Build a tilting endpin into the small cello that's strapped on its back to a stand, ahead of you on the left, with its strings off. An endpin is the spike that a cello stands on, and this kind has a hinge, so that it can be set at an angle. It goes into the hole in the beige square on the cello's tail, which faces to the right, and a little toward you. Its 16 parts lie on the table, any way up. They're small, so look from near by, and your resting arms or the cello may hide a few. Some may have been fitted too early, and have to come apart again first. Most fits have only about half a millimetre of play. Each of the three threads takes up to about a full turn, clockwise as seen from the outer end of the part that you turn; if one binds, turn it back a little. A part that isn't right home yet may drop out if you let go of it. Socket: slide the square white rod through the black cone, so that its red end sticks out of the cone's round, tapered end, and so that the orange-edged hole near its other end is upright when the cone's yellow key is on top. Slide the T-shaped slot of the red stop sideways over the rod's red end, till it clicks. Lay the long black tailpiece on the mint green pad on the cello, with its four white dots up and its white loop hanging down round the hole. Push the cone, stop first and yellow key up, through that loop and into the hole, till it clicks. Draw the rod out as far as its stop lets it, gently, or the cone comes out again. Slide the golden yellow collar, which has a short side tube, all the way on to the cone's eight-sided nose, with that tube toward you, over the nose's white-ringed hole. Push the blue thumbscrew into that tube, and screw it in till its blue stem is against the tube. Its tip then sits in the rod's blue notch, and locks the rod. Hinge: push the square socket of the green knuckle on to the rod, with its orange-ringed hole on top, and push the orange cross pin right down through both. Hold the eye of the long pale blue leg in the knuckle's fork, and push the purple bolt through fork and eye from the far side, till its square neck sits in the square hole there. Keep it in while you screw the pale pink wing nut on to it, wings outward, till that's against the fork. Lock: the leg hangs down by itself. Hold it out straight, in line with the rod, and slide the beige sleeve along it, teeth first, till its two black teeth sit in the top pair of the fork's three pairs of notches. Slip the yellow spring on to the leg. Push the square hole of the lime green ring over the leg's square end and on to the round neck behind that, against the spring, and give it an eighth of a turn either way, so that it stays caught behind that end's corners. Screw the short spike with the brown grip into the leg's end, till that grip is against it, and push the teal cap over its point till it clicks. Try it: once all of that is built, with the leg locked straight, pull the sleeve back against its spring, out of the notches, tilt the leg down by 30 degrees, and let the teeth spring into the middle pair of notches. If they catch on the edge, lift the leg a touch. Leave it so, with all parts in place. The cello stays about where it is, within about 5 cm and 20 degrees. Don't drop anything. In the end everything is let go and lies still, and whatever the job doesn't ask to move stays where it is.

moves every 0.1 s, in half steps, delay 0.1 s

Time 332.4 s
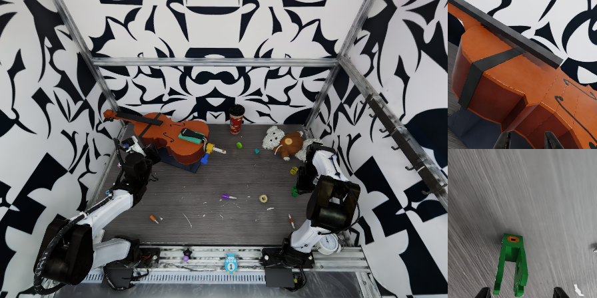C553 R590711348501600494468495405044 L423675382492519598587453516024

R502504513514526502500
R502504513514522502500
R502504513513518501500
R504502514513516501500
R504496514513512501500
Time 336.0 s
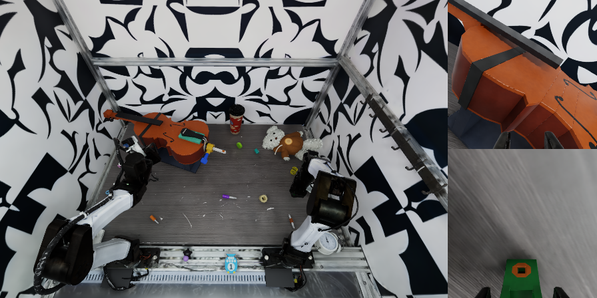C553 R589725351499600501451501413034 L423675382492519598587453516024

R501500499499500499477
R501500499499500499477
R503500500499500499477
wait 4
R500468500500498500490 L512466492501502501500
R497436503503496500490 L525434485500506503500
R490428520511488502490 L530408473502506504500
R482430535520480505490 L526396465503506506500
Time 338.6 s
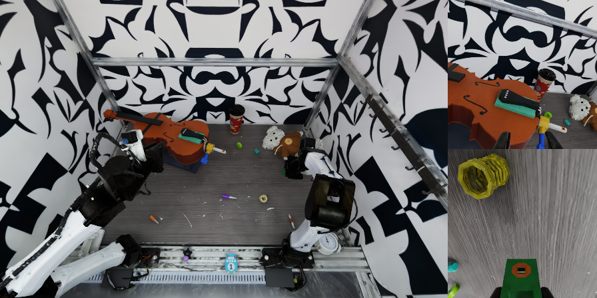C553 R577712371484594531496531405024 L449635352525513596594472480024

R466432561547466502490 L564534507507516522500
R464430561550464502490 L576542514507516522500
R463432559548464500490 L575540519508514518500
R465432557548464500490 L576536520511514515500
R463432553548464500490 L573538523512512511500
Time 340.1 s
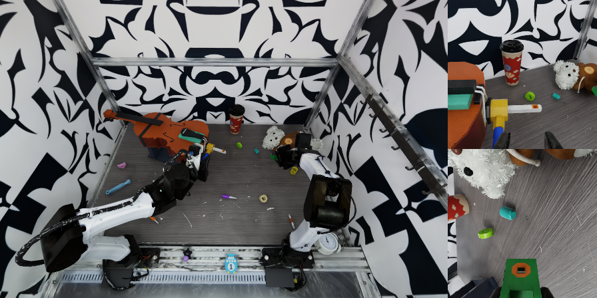C553 R564702388465574557535567434024 L487665362543515589590497457024

R466440529544470496490 L532536507510508498500
R463442529545468498490 L532544507510508498500
R460442529548466498490 L537566509508508500500
R466442526541472499490 L529558504504506501500
R464442524542470498490 L520554502506506500500
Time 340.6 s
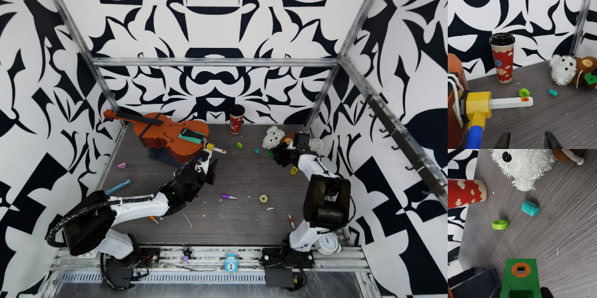C553 R560699392459567562544574449024 L494677365545514588589500454024

R462444525544468496490 L517546502508506497500
R459446525548466495490 L517568505508506500500
R452446524554460494490 L511558502506504503500
R449446524558458493490 L506526500506504500500
R446446521562454491490 L503490497507502495500
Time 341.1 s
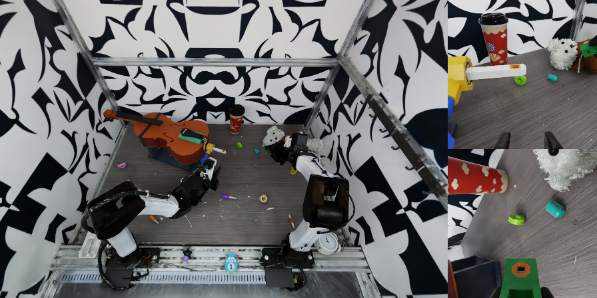C553 R555696394452559566553579468024 L497690366547515587588502452024

R444444520565454491490 L501486499507502495500
R443444516568452491490 L500494497
R444444511569452489490
R444444506570454488490 L500504497
R443444500572454489490 L498506496
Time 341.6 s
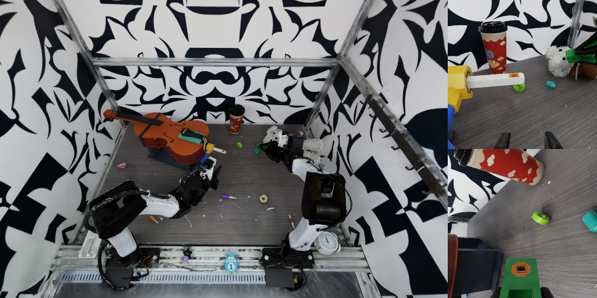C553 R547695396441545567561580500024 L497688366548510587588501452024

R443444494572454489490 L500508497
R444446490573454488490 L499506499
R445446483573456488490
R447448479576456488490
R448450472576458488490
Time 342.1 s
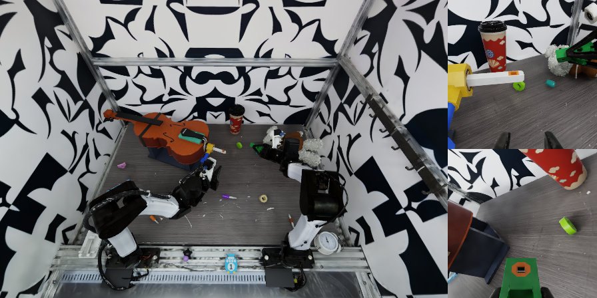C553 R539694395430531564562571534024 L497689366548510587587501451024

R449450467576458488490
R448450462576458488490
R448448459576458488490
R450452454576460488490
R451456450576460488490
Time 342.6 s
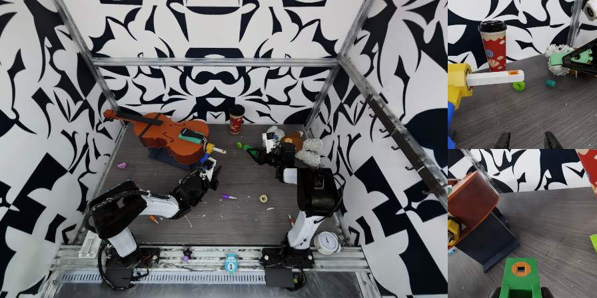C553 R531693391420518557557552564025 L497689366548510587587501451024

R450458444577462489490
R450460442577462489490
R449460440577464489490
R449458443573466491490
R461460451563472492490
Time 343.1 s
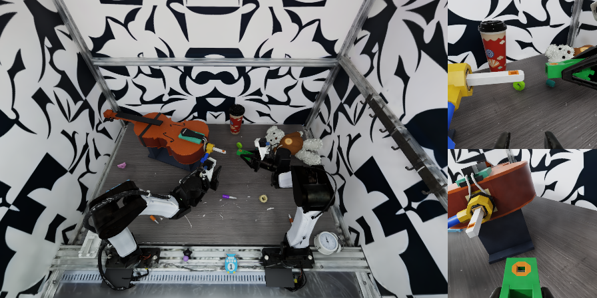C553 R523693384412507546547525585025 L497689366548511587587501451024

R464462462551478495490
R467466473541482496490
R468472479534486498490
R472474483528488499490
R477472487528490499490
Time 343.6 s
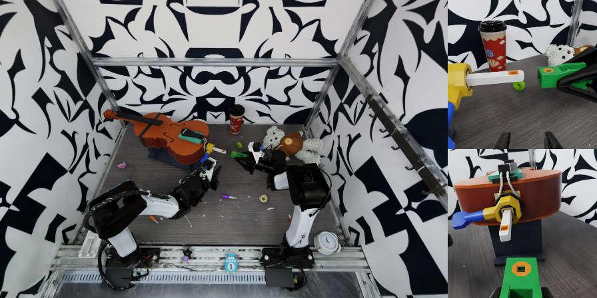C553 R516692380408503539539509592024 L497689366548511587587501451024

R480468490528490499490
R480468493527492500490
R481468497527492500490
R487468496524494500490
R491468498524496500490
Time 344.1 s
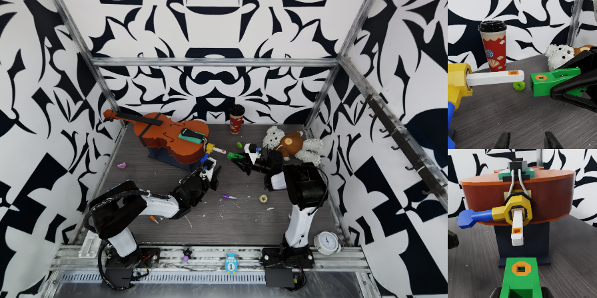C553 R512692379407502536536506593024 L497689366548511587587501451024

R497468497523496502490
R497468497523496502490
R497468494520496502490
R497468494520496502490
R497470494518496500490
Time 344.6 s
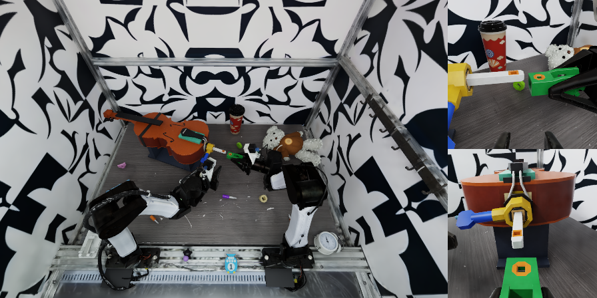C553 R512691379407501536536503593025 L497689366548511587587501451024

R497474494516496501490
R498480496510496501490
R498486496506496500490
R498490496
R500494494
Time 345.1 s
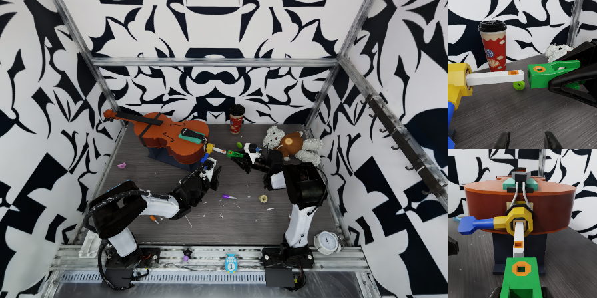C553 R512689379406499535535497593025 L497689366548511587587501451024

R500496497
hold
hold
hold
hold
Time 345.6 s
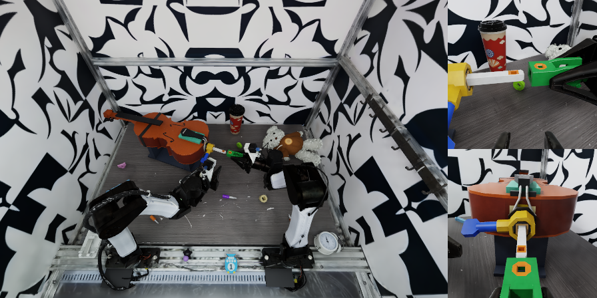C553 R512688379406498534534495594025 L497689366548511587587501451024

hold
hold
hold
hold
hold
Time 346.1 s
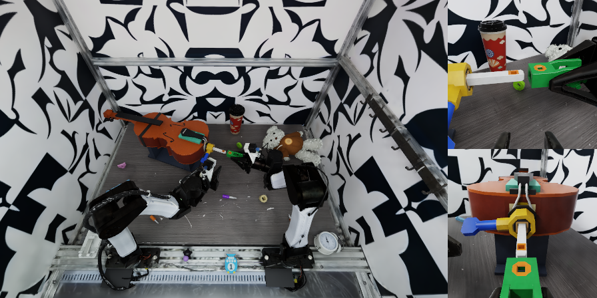C553 R512688379406499534534497594025 L497689366548511587587501451024

R499496499494502500490
R497496497487502499490
R497496497489502501490
R499502499490500502490
R500510503492502500490
R500514503492502500490
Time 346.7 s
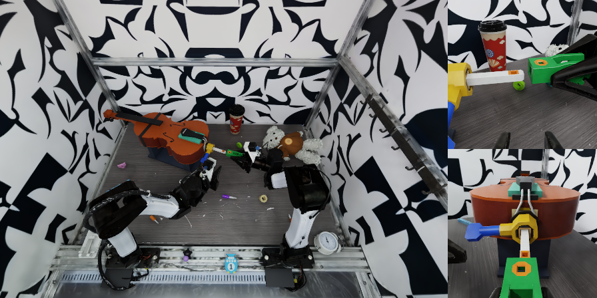C553 R511686378406499534534498594025 L497689366548511587587501451024

R500512503492502500490
R500510503494502500490
R500510503494502500490
R500510503
R500508503
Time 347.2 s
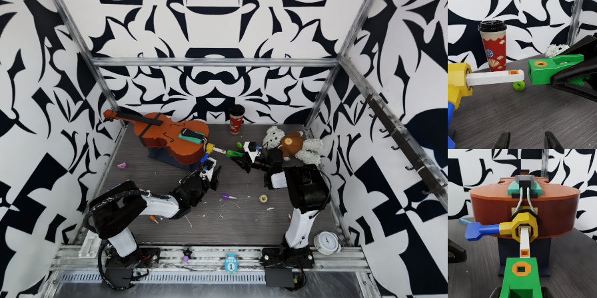C553 R511686378406500534534499594025 L497689366548511587587501451024

R500508503
R500508500
R500508500
R500508500
R500508500
R500508500
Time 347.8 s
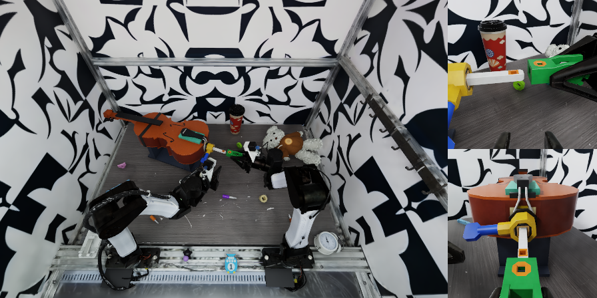C553 R511687378406500535535500594025 L497689366548511587587502451024

R500506500
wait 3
R500500500
R497500500497500500490
R496500502
R494500503
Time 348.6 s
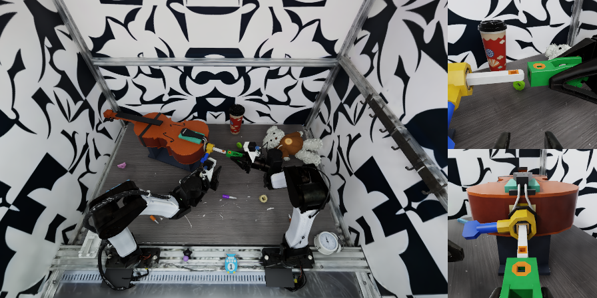C553 R511687378406501535535501594025 L497689366548511587587502451024

R494500503
R496498504
R497498506
R499496504
R499496504
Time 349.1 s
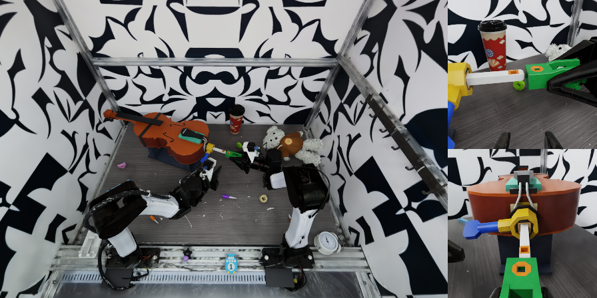C553 R510688378406501535535502594025 L497689366548511587587502451024

R499494504
R497494506
R497494506
R496494504
R497496503
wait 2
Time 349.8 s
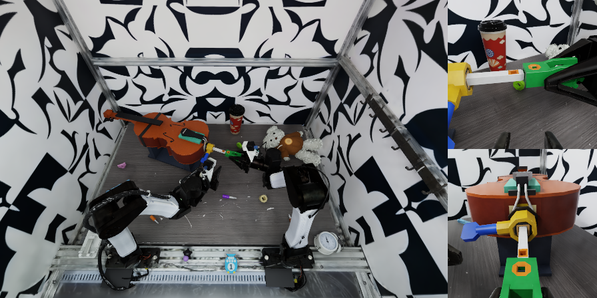C553 R510687379406501535535502594025 L497689366548511587587502451024

hold
R499498501
R497500503
hold
R496500502
R496500499
R490498502
R486498504
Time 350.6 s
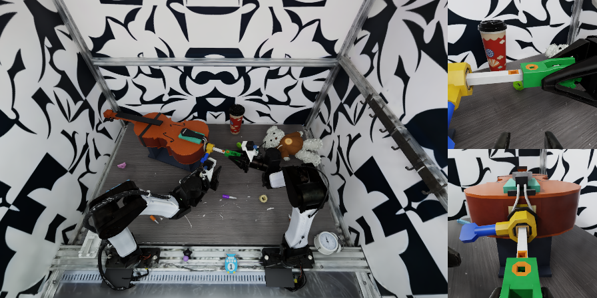C553 R509688379406501535535502594025 L497689366548511587587502451024

R485498505
R483500504
R485500505
R485500505
R485500505
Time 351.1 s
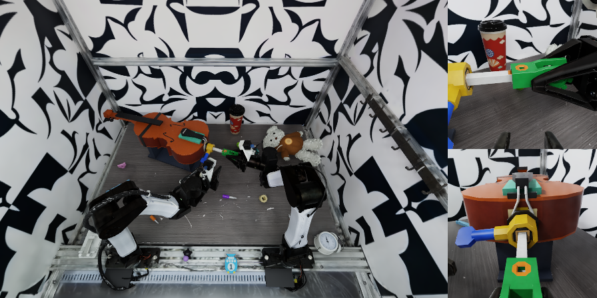C553 R506687380406501535535502594025 L497689366548511587587502451024

R485500505
R486500504
R489498501501498501490
R493500499
R494498497
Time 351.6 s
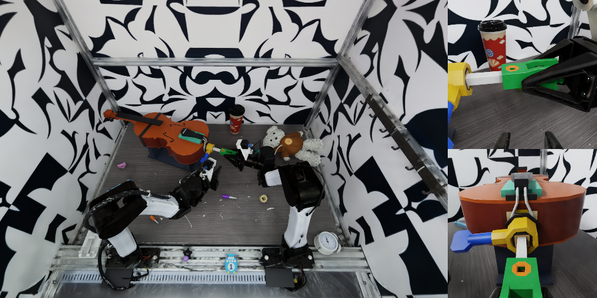C553 R504687381406501535535502594025 L497689366548511587587502451024

R494498497
R494498497
R494498497
R494498497
R496498496
R496498496
R496498496
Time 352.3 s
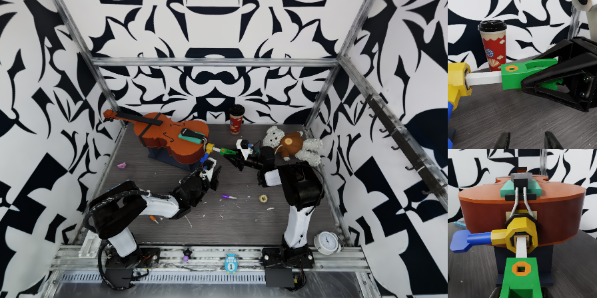C553 R504687381406501535535502594025 L497689366548511587587502451024

R496498496
R496498496
R496498496
R496498496
R496498496 L489472482485498502508
R496498496 L476442464469494504508
R496498496 L449412443459490504505
R496498496 L429396433458486502500
R496498496 L414440434458484508500
R496498496 L410492438456484516500
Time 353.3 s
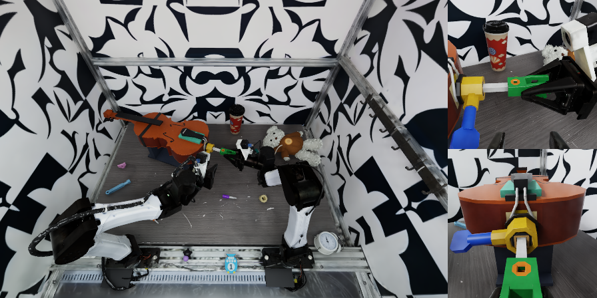C553 R504687381406501535535502594025 L491672357547522585588492453031

R496498496 L412520442456484522500
R496498496 L436518458468486517500
R496498496 L434496457474486511500
R496498496 L428484454478486507500
R496498496 L417472449478484504500
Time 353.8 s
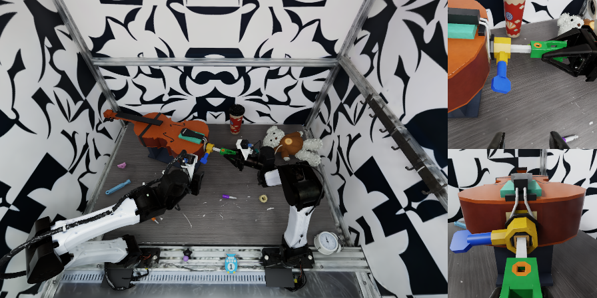C553 R504687381406501535535502594025 L478674348539545581592491461031

R496498496 L433470461486486501500
R496498496 L430478461482486502500
R496498496 L424490459479484505500
R496498496 L412486451476482505500
R496498496 L430482458483484501500
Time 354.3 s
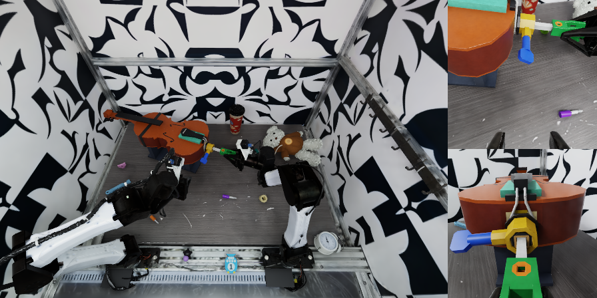C553 R504687381406501535535502594025 L466671340532556577594489468031

R496498496 L427488456476482500500
R496498496 L422498452466478502500
R496498496 L437498462472482501500
R496498496 L434498459470478500500
R496498496 L431506457466474499500
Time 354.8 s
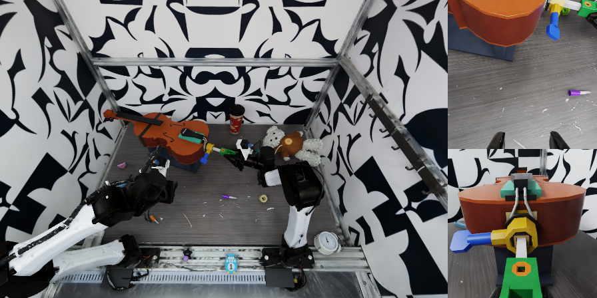C553 R504687381406501535535502594025 L455670333524567570597486480031

R496498496 L425506454460470496500
R496498496 L424508453457466497500
R496498496 L430516453456466495500
R496498496 L435518450456468495500
R496498496 L443520456456468492500
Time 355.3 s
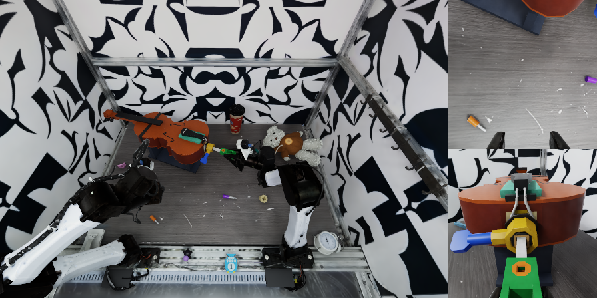C553 R504687381406501535535502594025 L443671327514581557598482503031

R496498496 L451520459456468490500
R496498496 L460524467458468487500
R496498496 L467528471458470487500
R496498496 L473536479461470486500
R496498496 L477542487460470488500
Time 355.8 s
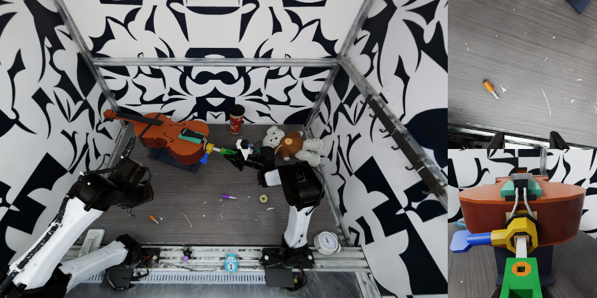C553 R504687381406501535535502594025 L433677323507593536593481531031

R496498496 L480552493460470488500
R496498496 L477562496458470489500
R496498496 L476570497458472489500
R496498496 L476572500460472488500
R496498496 L476574500464472486500
